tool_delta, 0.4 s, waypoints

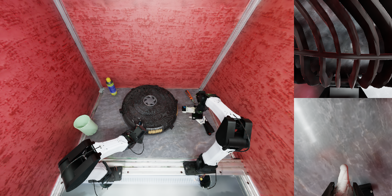R 382 691 369, 0 100 0, 34 1 94, 21. L -58 781 257, 15 87 48, 96 -1 -29, 27. Camera 797, 1 77 63, 100 -1 0

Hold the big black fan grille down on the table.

R500500500500500500479 L499497496498498506522
